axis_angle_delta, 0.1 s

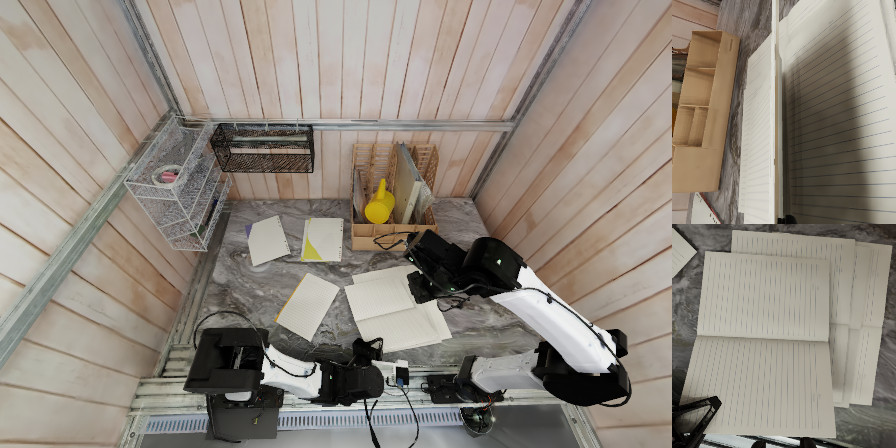R 176 -141 290, 36 10 -93, 28 -96 1, 17. L 106 -66 92, 70 -60 -39, -54 -9 -83, 1. Camera -113 68 884, 63 -2 -77, -2 -100 1

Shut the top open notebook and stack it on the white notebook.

right position: 0.9 0.3 0.5; rotation: 0.22 -0.95 -0.23 2.5; gripper: 1.6
left position: 0.0 -0.1 0.1; rotation: -0.99 0.13 0.11 0.6; gripper: 0.0
